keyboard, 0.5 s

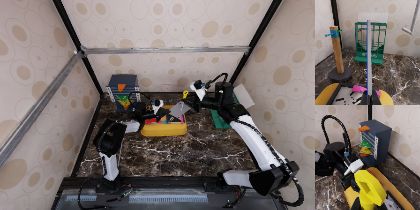R 144 507 461, -82 30 48, 51 2 86, 14. L 65 675 507, 98 2 21, 21 -3 -98, 5. Camera 879, -1 77 64, 100 1 0

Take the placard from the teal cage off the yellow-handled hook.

R> x14 L> a1 r1 w1 x5
